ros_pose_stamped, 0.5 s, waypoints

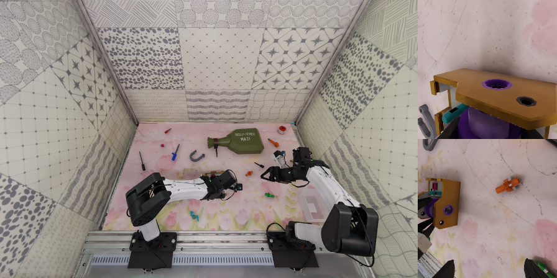R 250 -227 127, 25 59 -77, 15 -80 -57, 65. L 245 4 55, 53 -19 -82, -84 -3 -54, 54. Camera -128 62 882, 63 0 -77, 0 -100 0
right_pose: {position: {x: 0.2500, y: -0.2273, z: 0.1270}, orientation: {x: -0.939, y: -0.035, z: -0.144, w: 0.310}}
right_gripper: {position: 0.0651}
left_pose: {position: {x: 0.2448, y: 0.0036, z: 0.0549}, orientation: {x: -0.666, y: 0.685, z: -0.267, w: 0.128}}
left_gripper: {position: 0.0535}

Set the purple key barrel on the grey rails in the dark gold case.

right_pose: {position: {x: 0.2495, y: -0.2268, z: 0.1272}, orientation: {x: -0.938, y: -0.035, z: -0.144, w: 0.313}}
right_gripper: {position: 0.0650}
left_pose: {position: {x: 0.2458, y: 0.0044, z: 0.0403}, orientation: {x: -0.668, y: 0.691, z: -0.246, w: 0.124}}
left_gripper: {position: 0.0130}
